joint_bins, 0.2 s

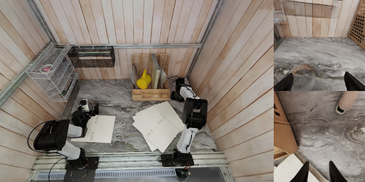R joints -9 111 84 -44 5 11, 431 -385 66, 29 -13 -95, -36 -93 1, 37. L joints 3 91 14 66 9 -3, 378 295 109, 98 -11 -18, -10 -99 7, 93. Camera -133 -50 879, 64 -1 -77, -3 -100 -1

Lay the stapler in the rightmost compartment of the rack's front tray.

125 142 147 126 134 142 115 128 128 128 128 128 128 255
